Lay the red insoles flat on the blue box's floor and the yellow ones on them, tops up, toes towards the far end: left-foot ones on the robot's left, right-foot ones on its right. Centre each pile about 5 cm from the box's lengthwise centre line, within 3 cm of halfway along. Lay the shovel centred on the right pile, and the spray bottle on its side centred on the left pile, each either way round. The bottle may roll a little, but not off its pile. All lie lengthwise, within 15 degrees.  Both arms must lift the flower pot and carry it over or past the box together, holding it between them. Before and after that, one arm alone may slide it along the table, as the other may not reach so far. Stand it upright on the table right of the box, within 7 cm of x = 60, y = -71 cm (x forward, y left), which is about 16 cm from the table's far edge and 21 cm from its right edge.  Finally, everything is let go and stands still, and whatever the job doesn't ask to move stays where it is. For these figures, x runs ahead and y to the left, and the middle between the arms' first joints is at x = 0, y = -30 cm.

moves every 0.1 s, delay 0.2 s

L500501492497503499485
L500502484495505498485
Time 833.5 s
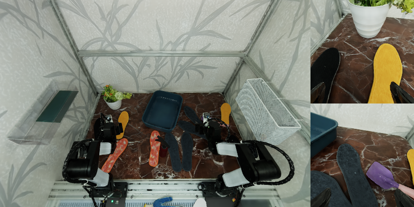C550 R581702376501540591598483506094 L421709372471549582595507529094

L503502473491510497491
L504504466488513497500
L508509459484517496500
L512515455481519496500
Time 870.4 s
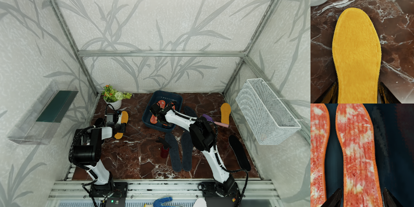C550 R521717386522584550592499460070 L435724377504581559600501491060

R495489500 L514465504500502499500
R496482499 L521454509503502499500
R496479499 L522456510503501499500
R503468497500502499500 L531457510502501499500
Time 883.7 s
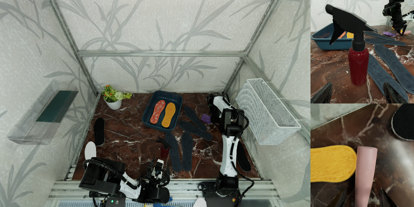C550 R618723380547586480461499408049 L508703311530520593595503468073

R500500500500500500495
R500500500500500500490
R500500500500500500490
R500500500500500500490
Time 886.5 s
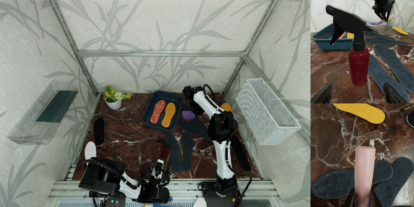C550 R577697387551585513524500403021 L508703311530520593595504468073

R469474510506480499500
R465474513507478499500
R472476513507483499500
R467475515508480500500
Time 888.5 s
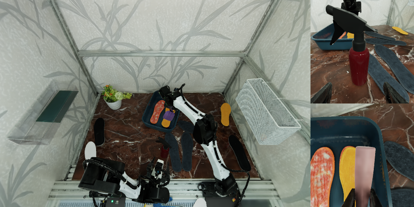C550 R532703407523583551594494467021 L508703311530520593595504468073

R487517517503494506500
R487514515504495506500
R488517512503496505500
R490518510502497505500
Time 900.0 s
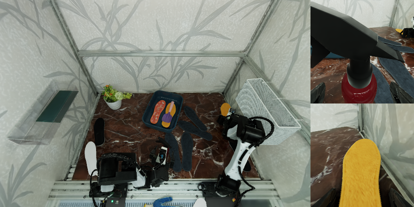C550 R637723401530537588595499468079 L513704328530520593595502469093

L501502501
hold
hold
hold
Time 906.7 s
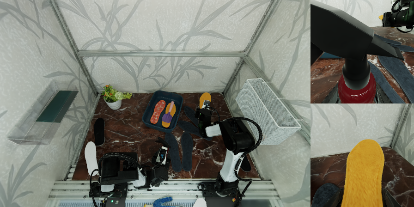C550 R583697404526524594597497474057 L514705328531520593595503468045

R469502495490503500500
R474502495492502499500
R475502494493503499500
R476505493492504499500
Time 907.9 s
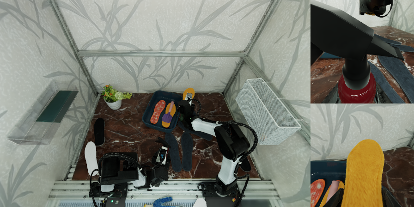C550 R549682405521529593597504477057 L514705328531520593595503468045

R467531497489503494500
R474528495490503494500
R474529494490503494500
R476530495490504494500
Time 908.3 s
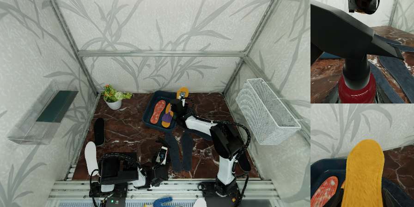C550 R538683405520533592597504478057 L514705328531520593595503468045

R468531497491503494500
R477532495491503493500
R475535493491502493500
R475536494491503493500
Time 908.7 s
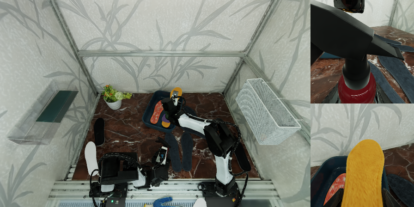C550 R527684406519535592597505478057 L514705328531520593595503468045

R469536497491503493500
R477534495491503492500
R477538493491503492500
R478542494491504491500
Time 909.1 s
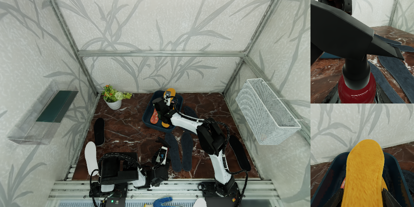C550 R515686406517538591598507479057 L514705328531520593595503468045

R472544497491504492500
R480543494492503491500
R487551492492502490500
R494555493492503490500
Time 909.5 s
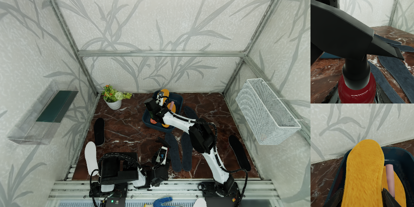C550 R504689407516540590597508479057 L514705328531520593595503468045

R494556497493503491500
R495553497494503491500
R500549495494503491500
R505543495495503491500
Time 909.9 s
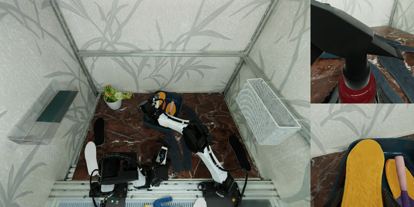C550 R500698407517543589597506478057 L514705328531520593595503468045

R508539496496503491500
R510538497496503491500
R510538497496503492500
R511539498496503492500
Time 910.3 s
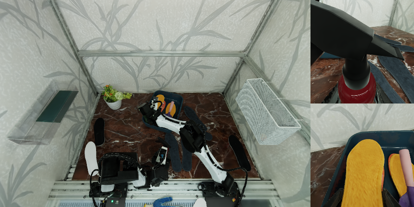C550 R499702407517544588597506478057 L514705328531520593595503468045

R511540497496503491500
R511541497496503491500
R511540496496503491500
R511537496496503491500
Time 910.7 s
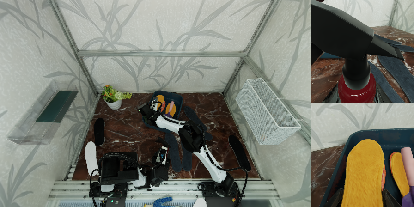C550 R498705408517543588597506478057 L514705328531520593595503468045

R511534495496503491500
R511532495496503491500
R512532495496503491500
R512532495496503491500
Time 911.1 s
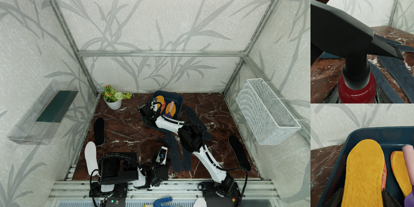C550 R498706408517543588597506478057 L514705328531520593595503468045

R510530495496502492500
R508521495497501494500
R506510496498500496500
R503501499
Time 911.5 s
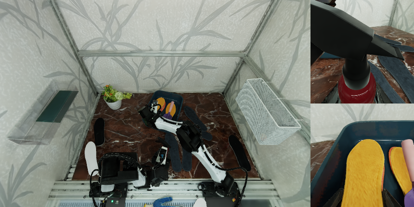C550 R500714407522545587597500476057 L514705328531520593595503468045

R500497500
R499496500
R499496500
R500496501
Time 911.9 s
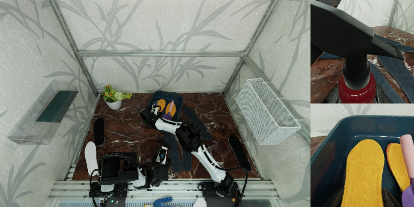C550 R501715406523545586597498475057 L514705328531520593595503468045

R500496501
R499496500
R499496500
R499496500
R499496500
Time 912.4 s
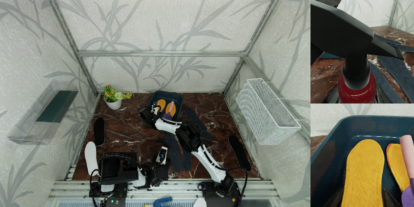C550 R501715406523545586597497476057 L514705328531520593595503468045

R499496500
R499496500
R499496501
R500497501
R499497501
R499497500
R499497500
R501496500500500501514
R502496501500501501513
R503496501500501501508
R504496501
R501487498
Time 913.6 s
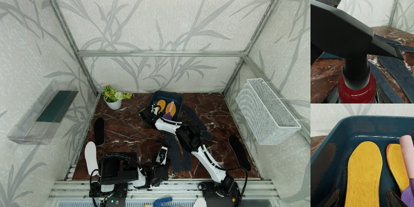C550 R501715406523545586597497476069 L514705328531520593595503468045

R498479495500499501500
R499466491500498501500
R501457488500497501500
R502465489499497501500
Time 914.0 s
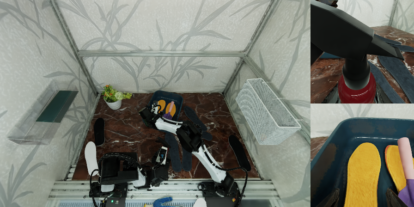C550 R502710406523545586597497476069 L514705328531520593595503468045

R511473487497494500500
R519484484494490499500
R522493484493489499500
R519487484495487502500
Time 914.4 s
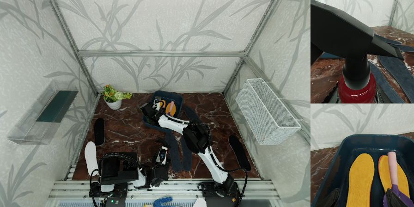C550 R506699401520546587598497479069 L514705328531520593595503468045

R519483484497485504500
R516486483498485504500
R514486481499484504500 L499493501
R512488478500483504500 L499487502
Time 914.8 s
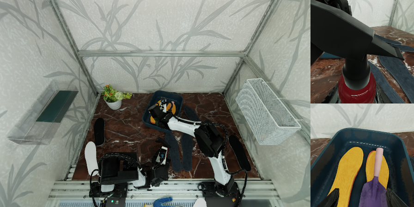C550 R516695393511551585599494490069 L514705328531520593595503468045

R514491474500482503500 L499481502
R515491473501483503500 L498477507499499500500
R513489473503483504500 L496477511497499501500
R513489471503483504500 L496478514496500502500
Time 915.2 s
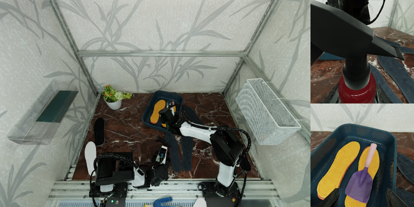C550 R524692383499552585600495505069 L513700329531520593595502468045

R506492480503486504500 L498484510496501502500
R506492480503486504500 L498486513494501503500
R507493478503485504500 L498487518492501503500
R514496469502484503500 L496481524490501502500
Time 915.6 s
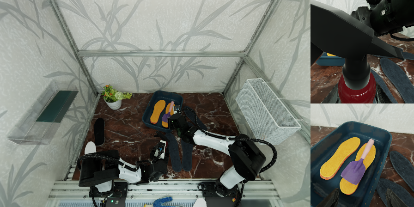C550 R530689374487550586599497517069 L511695333529524593595503469045

R508494478502487503500 L498484518492502501500
R505492478502486503500 L498486520490503503500
R505495475502485503500 L497488525488503505500
R510498469501484502500 L495483531486502504500
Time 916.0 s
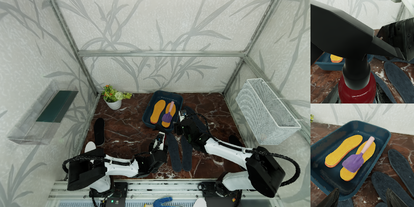C550 R536687365477548585596498528069 L509689340528531591595502470045

R505499479501488502500 L496478534486503503500
R497500490500491501500 L497481532484504503500
R492507497498494499500 L496485533483504505500
R493510499497495499500 L498491522486504504500
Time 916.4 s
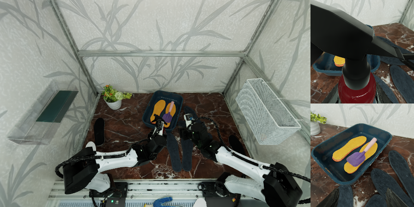C550 R541684358468544584593499536069 L506683353525543587596502472045

R494509499497496499500 L499497523486505506500
R495509499497497500500 L499501525484505507500
R496508500497498500500 L497496535483504507500
R498506500 L498492526488503504500
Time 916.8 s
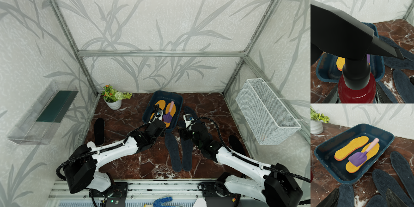C550 R539685357466545582592498539069 L505680362524555580596501470045

R499503501 L499496525488504504500
L498502526486505505500
L499503535484504506500
L495506539484503506500
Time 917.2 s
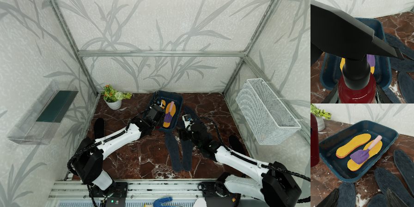C550 R539686357465547581591499540069 L504678373522566572595501470045

L496510535484504506500
L497514529484504505500
L497519528483504506500
L497522528482503506500
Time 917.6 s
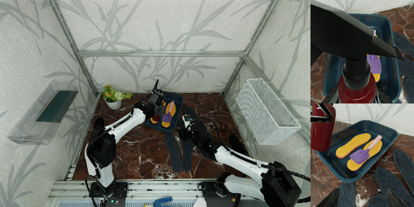C550 R539687357465547581591499540069 L502681388519576562595501470045

L498518519486503505500
L497524516485502505500
L496528514484502505500
L498520513488502503500
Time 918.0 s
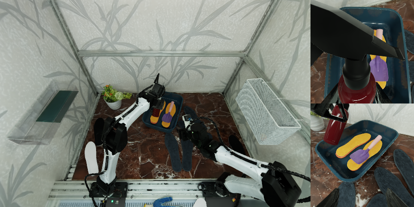C550 R539687357465547581591499540069 L502687397515585551595502469045

L496529508490501503500
L494536501490501503500
L499533504493501502500
L500534506496501501500
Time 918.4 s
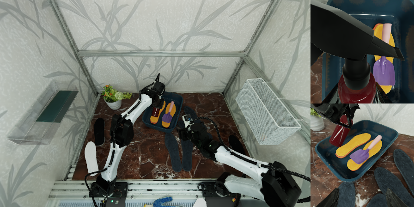C550 R539687357465547581591499540069 L502696401512590542595502468045

L500532505
L502525510
L504521515
L506516520502500498500
